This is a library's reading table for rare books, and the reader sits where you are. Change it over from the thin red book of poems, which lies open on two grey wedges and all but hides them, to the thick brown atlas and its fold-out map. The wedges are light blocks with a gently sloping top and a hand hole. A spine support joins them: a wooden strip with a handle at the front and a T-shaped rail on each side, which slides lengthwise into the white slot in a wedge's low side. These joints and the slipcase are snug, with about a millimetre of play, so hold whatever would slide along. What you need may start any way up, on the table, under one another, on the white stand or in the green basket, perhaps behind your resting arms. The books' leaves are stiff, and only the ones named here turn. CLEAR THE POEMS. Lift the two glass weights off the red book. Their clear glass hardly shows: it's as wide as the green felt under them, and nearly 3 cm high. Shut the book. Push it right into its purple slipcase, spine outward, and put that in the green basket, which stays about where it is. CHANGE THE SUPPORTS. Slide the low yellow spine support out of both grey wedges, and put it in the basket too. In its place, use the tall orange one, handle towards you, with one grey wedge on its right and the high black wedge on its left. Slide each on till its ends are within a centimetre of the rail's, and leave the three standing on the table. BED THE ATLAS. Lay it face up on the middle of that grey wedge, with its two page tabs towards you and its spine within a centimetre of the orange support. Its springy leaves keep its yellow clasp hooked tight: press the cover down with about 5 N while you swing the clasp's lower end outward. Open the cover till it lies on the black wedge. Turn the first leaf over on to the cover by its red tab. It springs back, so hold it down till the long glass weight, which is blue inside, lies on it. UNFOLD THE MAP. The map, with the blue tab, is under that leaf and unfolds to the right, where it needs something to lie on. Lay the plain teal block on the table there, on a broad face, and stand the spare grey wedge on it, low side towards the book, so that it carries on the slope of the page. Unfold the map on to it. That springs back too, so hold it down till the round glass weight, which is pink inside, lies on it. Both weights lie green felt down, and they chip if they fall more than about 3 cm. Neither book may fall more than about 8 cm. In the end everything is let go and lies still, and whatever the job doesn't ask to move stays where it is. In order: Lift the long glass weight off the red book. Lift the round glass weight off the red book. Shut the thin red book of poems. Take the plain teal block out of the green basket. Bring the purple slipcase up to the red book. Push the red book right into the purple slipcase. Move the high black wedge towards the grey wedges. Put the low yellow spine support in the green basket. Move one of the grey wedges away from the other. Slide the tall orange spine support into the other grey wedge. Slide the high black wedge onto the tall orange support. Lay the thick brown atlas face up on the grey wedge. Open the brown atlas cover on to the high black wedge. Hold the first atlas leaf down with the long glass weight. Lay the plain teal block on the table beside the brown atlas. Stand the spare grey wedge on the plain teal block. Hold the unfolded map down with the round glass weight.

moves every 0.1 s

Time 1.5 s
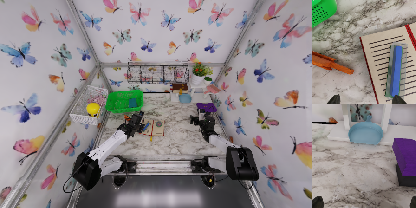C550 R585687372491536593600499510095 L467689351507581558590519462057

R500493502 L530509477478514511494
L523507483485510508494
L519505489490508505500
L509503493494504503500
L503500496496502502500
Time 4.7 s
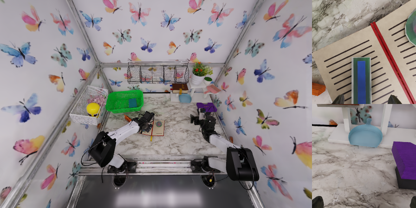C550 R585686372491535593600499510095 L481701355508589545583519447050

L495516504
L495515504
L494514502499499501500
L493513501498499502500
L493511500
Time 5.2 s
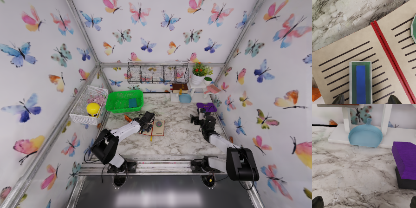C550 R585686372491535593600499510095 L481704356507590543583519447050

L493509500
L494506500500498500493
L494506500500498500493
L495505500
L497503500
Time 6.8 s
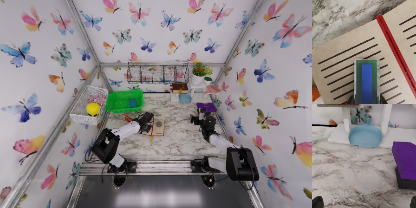C550 R585686372491535593600499510095 L479706356506590543583519448024

L500500499500500500476
L500499500500500500476
L500500499
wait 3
R485512491489497495500 L497488496498499501490
R470523482478493490500 L493476492496498502490
R451522476473487486500 L482474491497492500490
R443520472472483482500 L473473493501486497490
R441519470472482481493 L456479493504476493490
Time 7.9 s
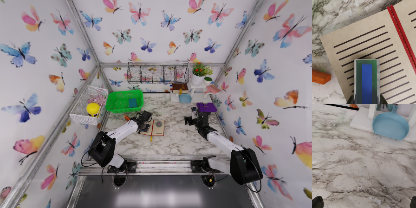C550 R567686369480552583596493527094 L473701353503591541587518454024

R442520469472481480493 L443487491505470491490
R443522469472481479493 L434494488503465491490
R445523468472481478500 L434494488503464490490
R445522467472480478495 L440491494506466489490
R446520467472480478500 L443489497508468489490
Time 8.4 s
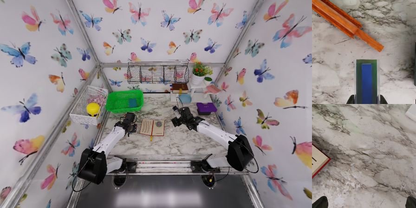C550 R537686363471576559581487557084 L445699349493590543600509498024

R449519467473481478495 L452493503510473490490
R451518467474481479500 L460497508511477492490
R458517470477483481500 L476513512511486494490
R464517473480484483500 L486524515511491496490
R475517479485488487500 L496529514509496498490
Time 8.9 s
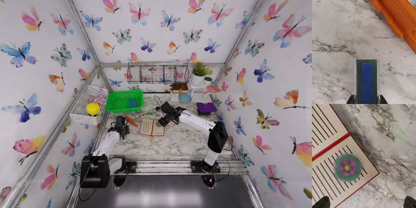C550 R512687359474590536564488576081 L431707346487588545597502524024

R481517483489490490500 L499528514508498499490
R494515485491494492500 L500521515507499499490
R501513487493496493500 L500516514507499499490
R505511488494497494500 L500510512505499499490
R506510488495497495500 L500506509503499499490
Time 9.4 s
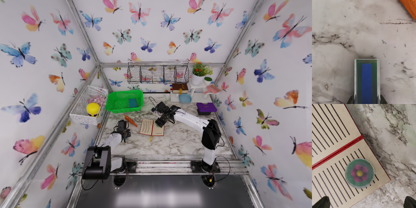C550 R508688358476592530560489579081 L431719345487589544597502524024

R505510489495497495500 L499501509503499499490
R505510489495498495500 L499500507
R504509491496498496500 L499500506502499499526
R502507493497498497500 L500499505502499500526
R502503496 L500499504502499500522
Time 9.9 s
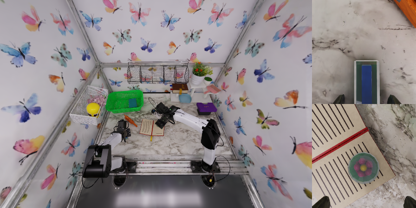C550 R509690355479594526558490581081 L431719347487588546597501525049

R501502498 L500499503
hold
hold
hold
hold
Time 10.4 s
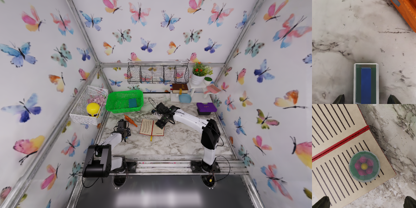C550 R509691355479594526557490581081 L431719348487588547597500525049

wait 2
R493508505501500501500
R486516510502499502500
R486522511502499502500
R488523511
R492519509
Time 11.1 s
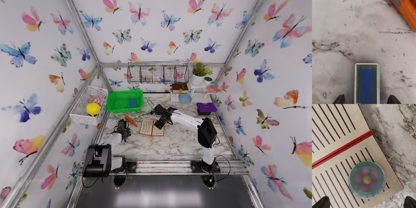C550 R506698357479594526557490582081 L431719348487587547597501526049

R493516508
R494514508
R495513507
R496511507
R497510506500500501500
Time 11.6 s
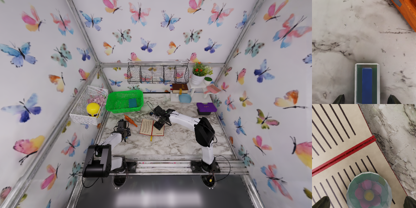C550 R504703359478594526556490582081 L431719348487587547597501526049

R497510506
R499508505
R500507505
R501505504500501500500
R502505504
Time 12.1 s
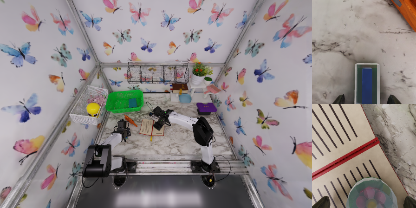C550 R503705359478594525556491583081 L431719348487587547597501526049

R502504504
R502502504500501500490
R502500504501501500490
R502499504501501500494
R501499503
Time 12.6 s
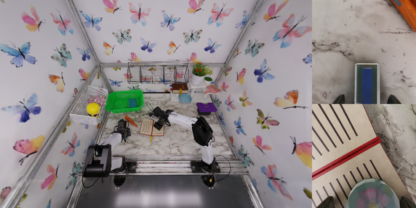C550 R503707359479595525556491583071 L431719348487587547597501526049

R501499503
R500499502
R500500502500500501493
R500499502500500501493
hold
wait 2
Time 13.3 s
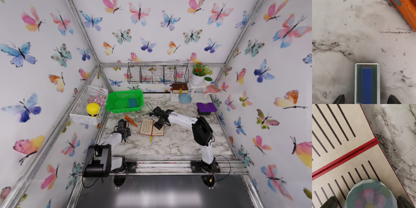C550 R503706359479594525556491582065 L431719347487588547597501526049

hold
R500500500500500500460
R500500500500500500460
R500500499500500500460
R500500499500500500460
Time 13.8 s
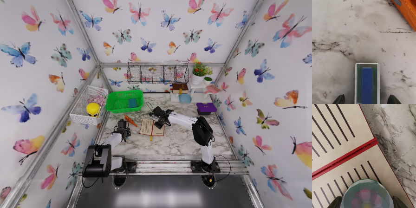C550 R503706359478594525556491582052 L431719347487588546597501526049

R500500499500500500460
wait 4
R503488496498500499490
R507475493497499498490
R518472495496498499490
R527472499496497501490
R539475503498497503490
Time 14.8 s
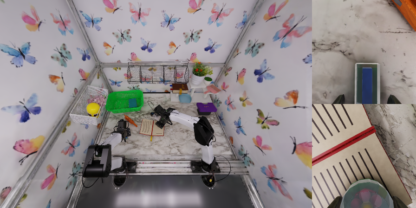C550 R507704358480596520555493584052 L431719347487588546597501526049

R545477504499496504490
R544481502500495505490
R540483499500494506490
R538485497500494506490
R537485496501494507490
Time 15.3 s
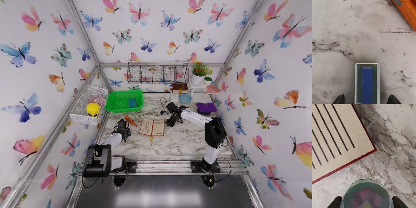C550 R529701359478596516554499584052 L431719347487588546597501526049

R524485497502494506490
R524486494502494506490
R526487492502494507490
R534489487501495507490
R527488492502496507490
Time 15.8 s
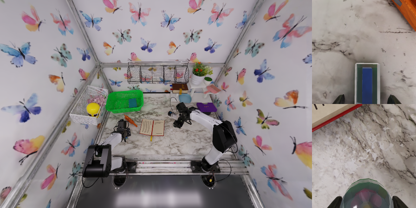C550 R543701356473595513553503585052 L431719347487588546597501526049

R524489490503495507490
R525491485503494508490
R530494479503494508490
R523491486503496507490
R520492485505495508490
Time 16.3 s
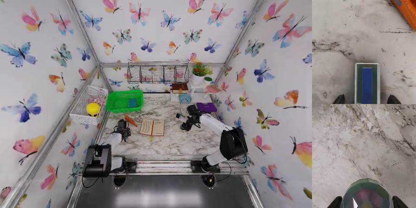C550 R557701351468594514551505586052 L431719347487588546597501526049

R519495481505494509490
R525499472504494509490
R519495481505496508490
R516495481507495508490
R516498478508495508490
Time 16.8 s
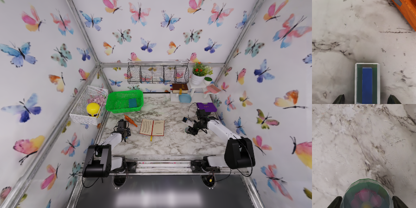C550 R567703342462591517550505587052 L431719347487588546597501526049

R515500478507496508490
R514504484509497506490
R510508491511496505490
R505516496509497504490
R501517502508497503490
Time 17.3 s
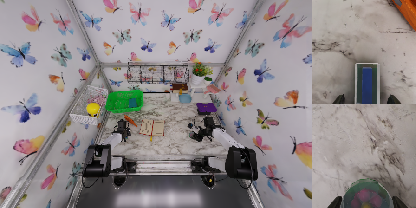C550 R575710335459588523551501586052 L431719347487588546597501526049

R497514507507497503490
R496507508506497503490
R495506506504498503490
R495505503503499503490
R495507500501499504490
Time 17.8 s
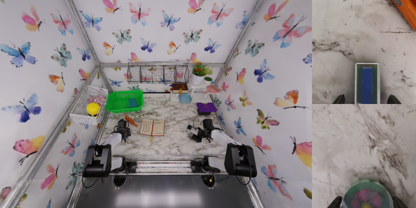C550 R575715336459588526549497587052 L431719347487588546597501526049

R495507498500499504490
R495504500500499504490
R495503498499499503490
R495502497498499504490
R495503494497499504490
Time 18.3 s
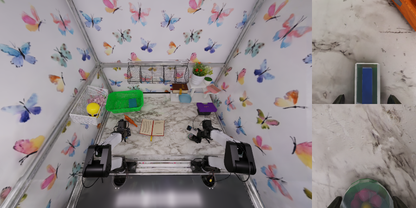C550 R575718335459588524549499587052 L431719347487588546597501526049

R495502495498499504490
R495500496499499503490
R495498498499499503526
R495498498500499503526
R496498498500499503523
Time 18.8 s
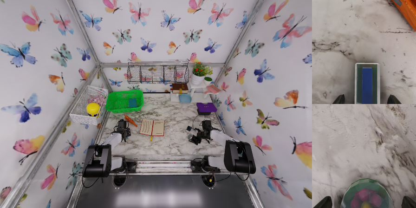C550 R574719334458588523549500587076 L431719347487588546597501526049

R496498498499499503500
R496498497
R497499497
R499499499
hold
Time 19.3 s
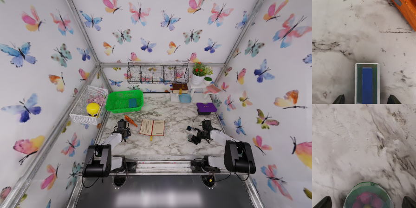C550 R573718334456587523548501588077 L431719347487588546597501526049

hold
hold
hold
hold
hold
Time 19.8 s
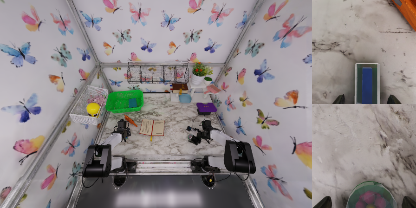C550 R573718334456587522548502588077 L431719347487588546597501526049

R501499502
R501499502
hold
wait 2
R504489489496500501500 L501494486495500500500
R507478478492499502500 L502486472491499500500
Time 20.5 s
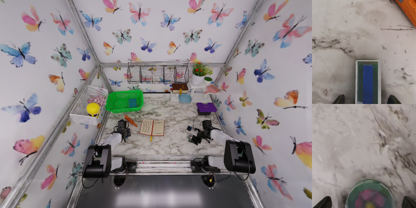C550 R574717333456587521548504587077 L431718346487589545597501526049

R511468479495499502500 L503475470492499500500
R511465481498499502500 L504468475495499500500
R506473486499500503500 L504468483498499500500
R501480490500502505500 L504470488500499500500
R487487496500509511500 L504470507502500500507
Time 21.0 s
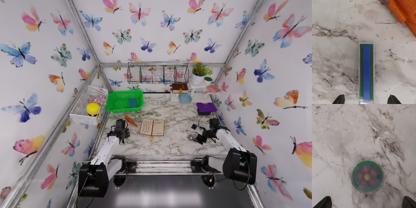C550 R579706331455586523551504586077 L433705340488588545597501525050

R477490501501515515500 L504469525504500500507
R469493501499521519493 L503467543503501501515
R464497500497523522493 L503467552502502501511
R465497501496525522493 L503466556501502501516
R467496503496526522500 L503467556501503501511
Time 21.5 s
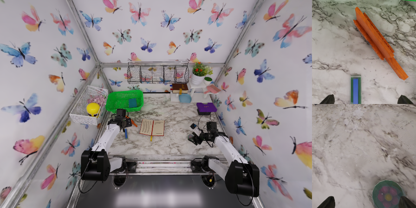C550 R568704329445576533567517573069 L434692359488586549597500524074

R470494505496526521495 L503470553500503501515
R473494506496526521500 L503473550499503501510
R475494507496526520495 L503478543499503501511
R478494508497526519500 L503483536499503500507
R480493511498527519495 L502490526499503500507
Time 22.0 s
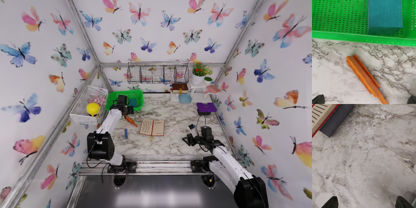C550 R557703328438566542575535556063 L435681378488585552598501521092

R481492513499529519500 L502496521
R481489515500531520495 L502500512
R481486517501532522500 L502502506
R481481519502535526495 L502502502
R481477521503536529500 L502501502
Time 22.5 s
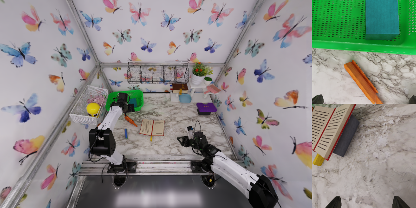C550 R545702327437555556577555533055 L436680382489585551598501520095

R478472520502537533494 L502501503
R476467520502539537500 L502500503
R473468516501539539494 L502500503
R473469514499540540500 L501500502
R473474511498540539493
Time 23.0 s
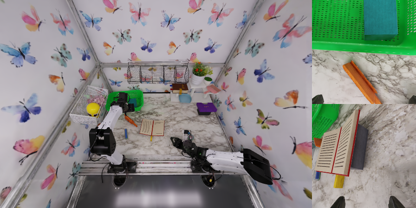C550 R531703326445545570567574505046 L436680383490586551598501519095

R471475509497540539495
R470475507498536536494
R475482504497532532500
R484487502497525525500
R490493500497518520500
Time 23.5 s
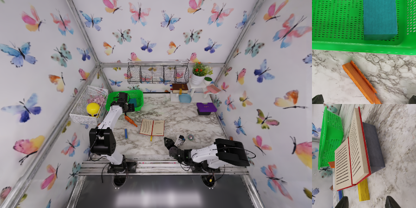C550 R518701325456538581545588483040 L436680383490586551598501519095

R499494502499513514500
R504495503501510509500
R505493503502508506500
R504492502503506505500
R504492502503505504500
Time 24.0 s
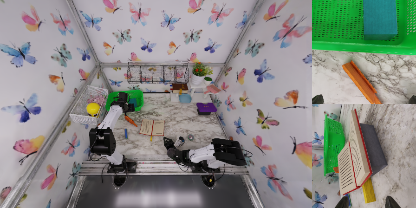C550 R517701325459537584535591477040 L436680383490586551598501519095

R504493502503505503500
R504494502503504503500
R502495501502503502500
R501496501
hold
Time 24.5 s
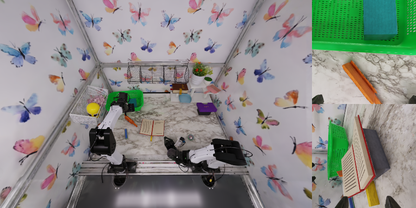C550 R518700325462534586532592478040 L436680383490586551598501519095

hold
hold
hold
R488498507501498504500
R477496515501496508500
R475503521501496506500
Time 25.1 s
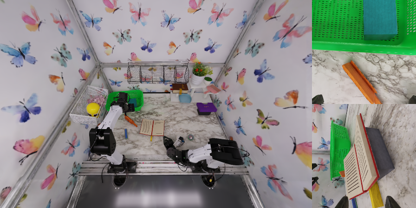C550 R516700326461532586530593479040 L436680383490586551598501519095

R477507523501496503500
R482508519500496500500
R485508516500496499500
R490509514500497497500
R495514513499497495500
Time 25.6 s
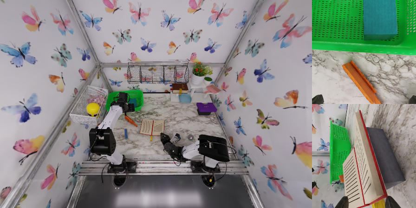C550 R511704335461531587528594479040 L436680383490586551598501519095

R499514509499498493500
R500512505499498493500
R498503502500497489500
R498498501501498484500
R498492501503498481500
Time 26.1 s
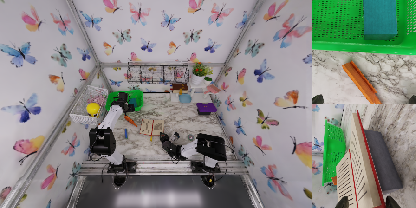C550 R510705337464534587537591479040 L436680383490586551598501519095

R500486502505499480500
R499482501507498475500
R496480501509498470500
R492478501510497466500
R490479501511497463500
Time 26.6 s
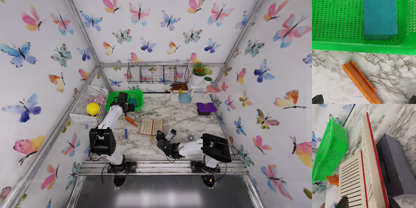C550 R506697338470535589556582487040 L436680383490586551598501519095

R489482501510497461500
R489486501510497460500
R488493501509497458500
R487498501508496457500
R484500501507495458500
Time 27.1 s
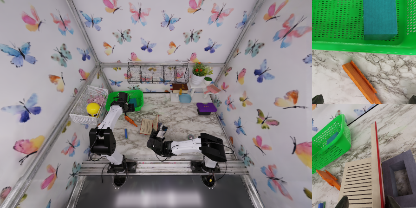C550 R496688338479533592583556498040 L436680383490586551598501519095

R482500502506493459500
R484503502507490457500
R485504501507487455500
R489506501507486455500
R490506500507486456500
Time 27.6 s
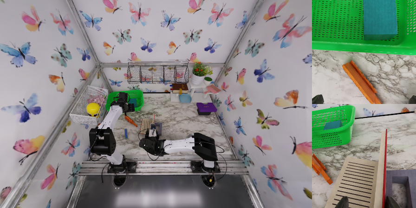C550 R486686339483534593598511514040 L436680383490586551598501519095

R488506501506487458500
R484506501506487460500
R480508501506487461500
R480511501506487462500
R480514501506487462500
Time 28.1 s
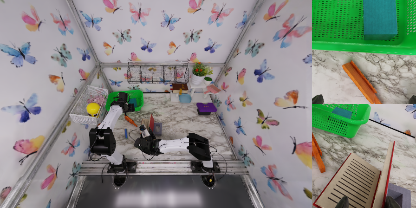C550 R479688339483534592591469528040 L436680383490586551598501519095

R479516502506488462500
R479517502506488462500
R480518502506488463500
R482520501506487463500
R483521501506487463500
